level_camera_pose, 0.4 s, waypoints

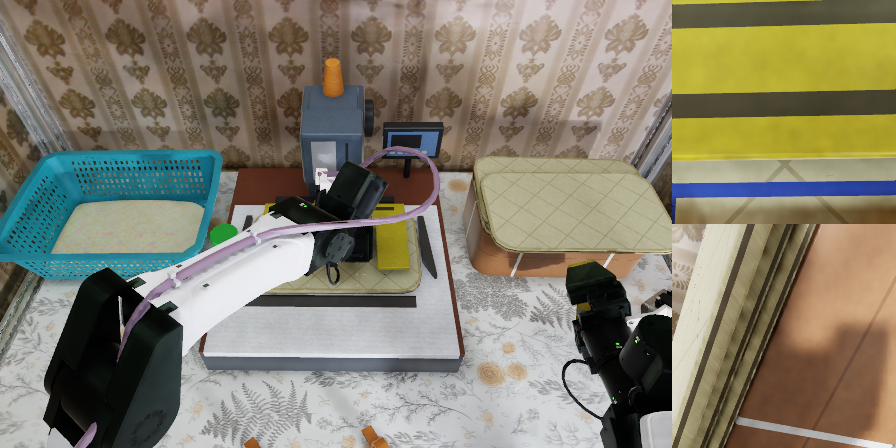R 342 592 394, 4 18 98, 38 91 -19, 68. L -14 606 499, 0 75 66, 100 2 -2, 61. Camera 704, -2 75 66, 100 2 0
R586648349504518598538591481068 L496651375500575566600502498061

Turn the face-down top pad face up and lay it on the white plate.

R590643352511504599498600496055 L497651375501575566600501497038
